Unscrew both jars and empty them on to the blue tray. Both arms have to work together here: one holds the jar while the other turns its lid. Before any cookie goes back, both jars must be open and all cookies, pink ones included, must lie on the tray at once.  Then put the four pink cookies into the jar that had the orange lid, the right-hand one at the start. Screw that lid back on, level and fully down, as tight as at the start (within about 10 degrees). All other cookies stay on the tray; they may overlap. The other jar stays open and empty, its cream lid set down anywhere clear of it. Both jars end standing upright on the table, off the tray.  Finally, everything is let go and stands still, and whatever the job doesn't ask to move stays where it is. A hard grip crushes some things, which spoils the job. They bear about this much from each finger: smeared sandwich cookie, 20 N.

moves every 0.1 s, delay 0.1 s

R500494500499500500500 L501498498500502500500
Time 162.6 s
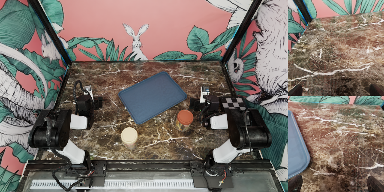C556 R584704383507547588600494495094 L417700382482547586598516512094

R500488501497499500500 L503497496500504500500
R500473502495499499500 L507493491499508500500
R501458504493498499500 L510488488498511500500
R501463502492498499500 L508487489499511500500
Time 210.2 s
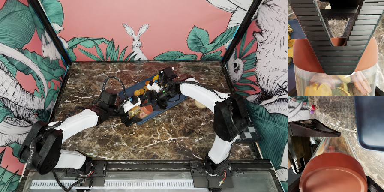C556 R499684352426565481563576516083 L490688348580558517523496403092

hold
L500499499500501500460
L500499500500501500460
L500499500500500500460
L500499500500500500460
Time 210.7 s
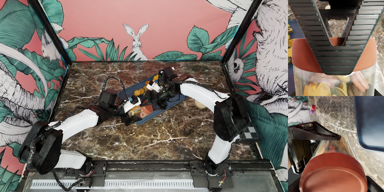C556 R499684352426565481563576516083 L490688348580558517523496403082

L500499500500500500460
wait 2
R500500500517486504490
R500500500534472509490
R500500500549460513490
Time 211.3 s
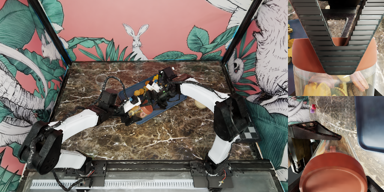C556 R499684352426565481561576524083 L490688348580558517523496403082

R500500500558453515490
R499500500562450516490
R499499500563449517490
R499499499552457514490
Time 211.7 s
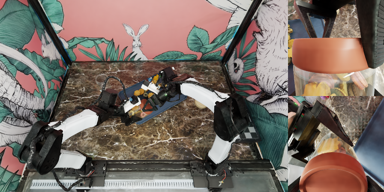C556 R497683354426565483530554579083 L491687348580558517523496403082

R498499499542465512490
R499498499533472510490
R499498499528476509490
R500496499519483506490
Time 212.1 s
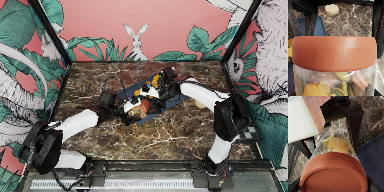C556 R496681354425564484495518598083 L490688348579559516523495403082

R500496499511490504490 L500498502
R503493500505495503490 L501498502
R505490501502497502490 L501497502
R508487501 L501497502
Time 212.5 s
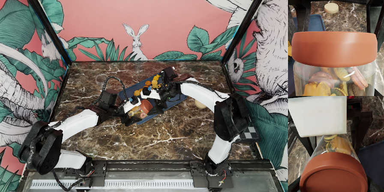C556 R496680353424563484483505599083 L490688348579559516523495403082

R509485501 L501497502
R508486500 L501497502
R505489499 L502496502
R506490498 L502497501
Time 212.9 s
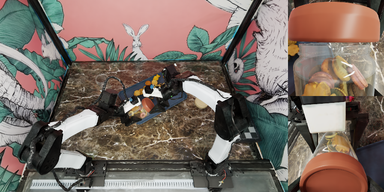C556 R498678354424563484482503598083 L490688348579560516524495403082

R508492499 L502496501
R509491500 L502496501
R509490500 L502497501
R507492499 L502497501
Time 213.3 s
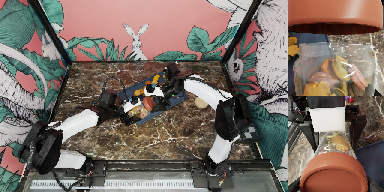C556 R500676355423562484481503598083 L490688348579559516524495403082

R505494498 L501498501
R504496498
R503497498
R503497499
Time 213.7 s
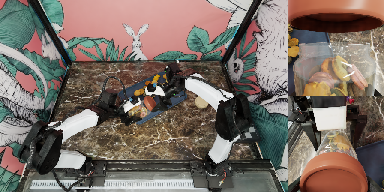C556 R501675355423562483481503598083 L490688348579559517524496403082

R503497499
R502497500
R501497499
hold
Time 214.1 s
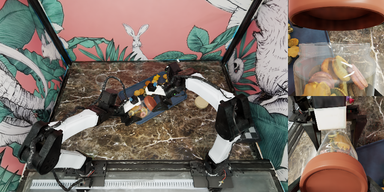C556 R501674355423562483481504598083 L490688348579559517524496403082

hold
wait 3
R505500501500502499490
R511499502500503497490
R525499506498507493490 L503501504502499502490
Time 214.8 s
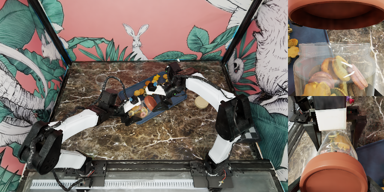C556 R502674354423562484482504598083 L490688348580558516523496403082

R537500509497511490490 L506502509504499504490
R534502508498509490490 L506502510504498504490
R535505511498510488490 L508504516507496508490
R535508515497510486490 L509506520509495510490
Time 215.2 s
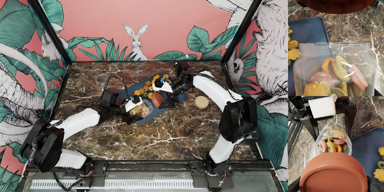C556 R512672358425566490493507599083 L492687350579559517523498403082

R538511519496511485490 L511507525511494512490
R540515525495512484490 L510508528512493514490
R539522527494512483490 L510509531514492515490
R538527528492512483490 L510508532515491516490
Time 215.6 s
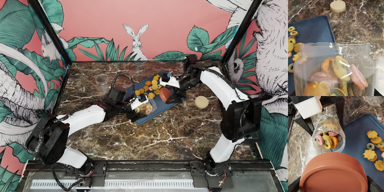C556 R523671365431573499505507600083 L497689355573565524525508404082

R528526519492508486490 L504508525511492513490
R529525519492509486490 L504507525512492513490
R530524521492510486490 L504506528513492513490
R535525527492513485490 L509507531514492515490
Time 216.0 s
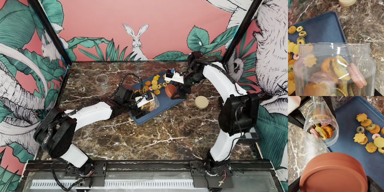C556 R532674373439579502515509598083 L502690361564569534528520406082

R529524521493510487490 L505506524511493512490
R530525520492510486490 L504505525512492512490
R531525521492511486490 L504505526513492513490
R536525527491513485490 L508505531514491515490
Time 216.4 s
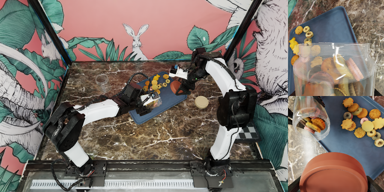C556 R541677381448585506527509596083 L506692367555572543529531410082

R530524520492511487490 L505504525512492512490
R531527519491511487490 L503504525512492513490
R532529518491511486490 L503504527513491514490
R536530524491513485490 L507505531515491516490
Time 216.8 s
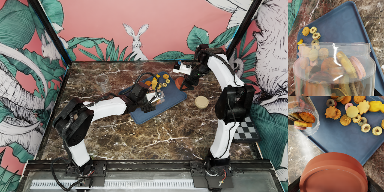C556 R550680389457590509538509592083 L510693373546572552529543414082

R530528517492511487490 L503505522511493513490
R530532515491511487490 L501505522511492514490
R531535514491512486490 L501504525513491514490
R535540520491513485490 L505504530515490516490
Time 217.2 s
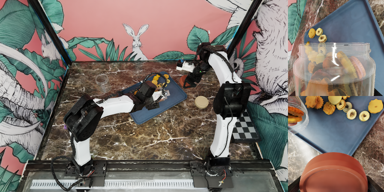C556 R558685396466594510548508587083 L515695379538571560527553420082

R538546520491515484490 L505507529514490517490
R538548519491515484490 L505506529514490518490
R537548518491515483490 L503504529515490518490
R528537515494511487490 L497502520512491515490
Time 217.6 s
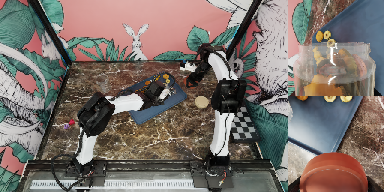C556 R568694402478597508560507580083 L521697387527567569524565428082

R529538515494511487490 L494504516509492516490
R531540514494512486490 L494503515508492518490
R533544518494513485490 L497503517508492519490
R533552514493513485490 L494506511505493523490
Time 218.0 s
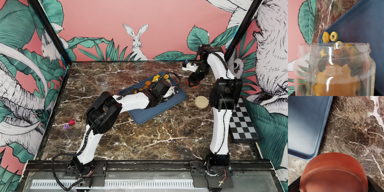C556 R576701408489599508568502573083 L524697393517563576519573435082

R531555512493512486490 L489509505501494527490
R524551506494509489490 L480509498498495530490
R517544505496506492490 L473507493496495531490
R512534502497504494490 L460506485496495531490
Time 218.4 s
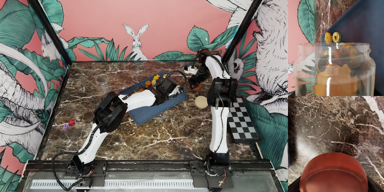C556 R583713411498600504575499566083 L526696395506564577507576436082

R509530499496503495490 L452505479496495530490
R508528496495502495490 L445503474496496527490
R508528494495502495490 L441495471498496524490
R507526494494501496490 L450483477501497519490
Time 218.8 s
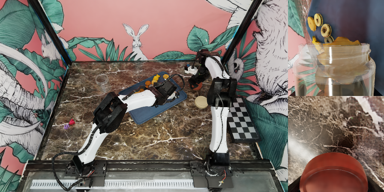C556 R584714413499600506576497565083 L517702389491570571490571430082

R507522493494501496514 L453476480503497516490
R506515494495501496511 L452477480504497515490
R507513494495501496510 L452484480503497515490
R506503495495501496500 L450488478502496517490
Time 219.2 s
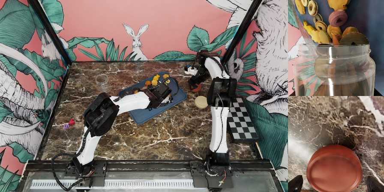C556 R584715413499600505576497565093 L507698383485570570483568429082

R506493495496501496500 L449488478501496517490
R506493495496501496500 L452490480501496517490
R500490491496499499500 L449490478500497520490
R495485490497496502500 L446491476499497523490
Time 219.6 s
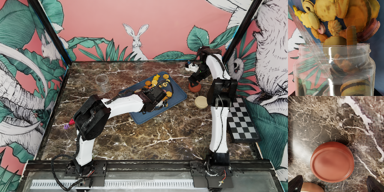C556 R584708414499600508576495565093 L498696377480569569478566428082

R486481491501492506500 L445493474497498528490
R478475493506488510500 L447492475496498532490
R471472495511486513500 L456493479495498535490
R468470499515484516500 L462494480494499537490
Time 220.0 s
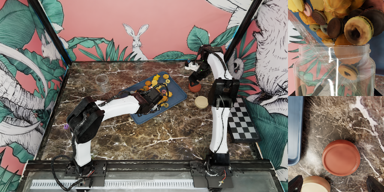C556 R580703411491599509573500569093 L488695372469567567469560426082

R466472504517483517500 L472493486494499538490
R464476507517483517500 L477498489493499540490
R466481507515484515500 L477499490493499539490
R468484505514485514500 L475495489493499537490
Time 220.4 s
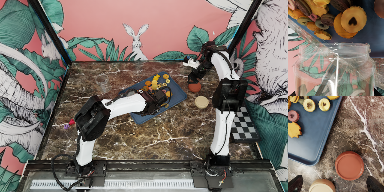C556 R571692411473594521563501578093 L487693370455562564456547423082

R476491504510489509500 L474491489496499530490
R482495503507492506500 L476483491498500524490
R487498503505494503500 L477480491498500521490
R490501501503495502500 L480479493499501519490
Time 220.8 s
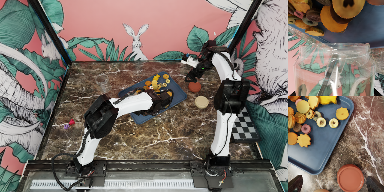C556 R565687412462588527556499583093 L486692369446558561451537421082

R491502500502496501500 L481481494499501518490
R493502499502497500500 L481484494499501517490
R494502499 L482484494499501516490
R494502499 L483484495500501515490
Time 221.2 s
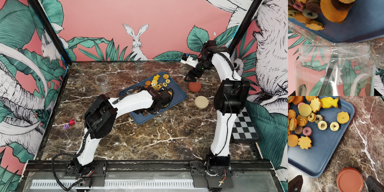C556 R563687412459587527554499584093 L486688369444557560450535421082

R494502499 L483483495500501515490
R495502499 L483483495500501515490
R498502500 L484484495501501514490
L484486495501501514490
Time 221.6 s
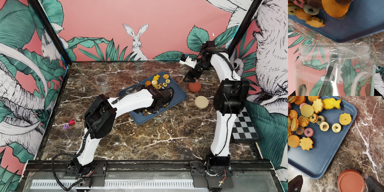C556 R562687412459587527553498585093 L485686369443557560450534420082

L484489495501501514490
L484489495501501514490
L485489496501501514490
L485489496501501514490
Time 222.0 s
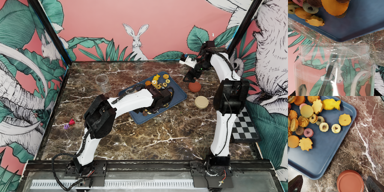C556 R561687412459587528552497585093 L485686369443556560450533420082

L486491496501501512490
L488494497500501511490
L491496497499501508490
L493499498498501506490
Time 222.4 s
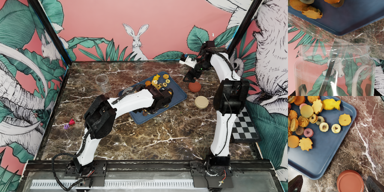C556 R561687412459587528552497585093 L483683368439551561447531421082

L496501498498501504490
L498503499
L498504499
L499504499
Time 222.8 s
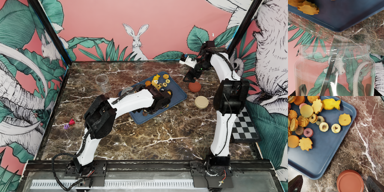C556 R562687412459587528552497585093 L482682368438549561445529421082

L500503499
hold
hold
R499501499499501500500 L501501500499499497490
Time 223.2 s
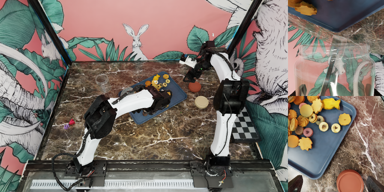C556 R562687412459587528552497585093 L481683368437548561445528421082

R497501498498502500500 L502502499499499495490
R493503496497506499460 L503503496497498489490
R489505494495509499460 L503503494496497484490
R483505493495512498479 L504501492494496477490
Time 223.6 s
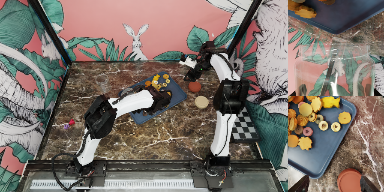C556 R562689411461588527554499584063 L482685367438551560446527420082

R481502496495514497500 L506495491494496471490
R481501496496516497500 L508494491494495468490
R482501498496518497500 L508496493493495467490
R484503496495519496500 L509500493493495467490
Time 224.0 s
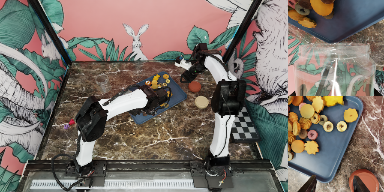C556 R556691408466591524563502578053 L482685363449567554455532417082

R484503498495519496500 L511501493492495467490
R484504497495519496500 L513500493492495466490
R484505496495519497500 L516498493493495466490
R484505495495519497500 L516497493493496465490
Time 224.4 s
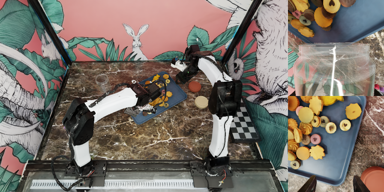C556 R551693406474594523574504567053 L482686360466583545468534412082

R484504496495519496500 L517496493494496465490
R483503496495520496500 L518494494494495464490
R483504495495520496500 L520493495494495464490
R483505495494520496500 L522492496494494463490
